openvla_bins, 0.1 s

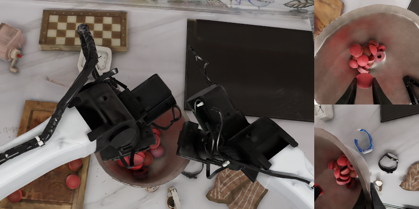R 63 85 747, -34 12 93, 91 30 30, 8. L -54 78 719, 6 25 97, 94 -33 3, 28. Camera 863, 8 -42 -90

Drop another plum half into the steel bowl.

128 128 128 128 128 128 0 126 130 130 126 126 129 67
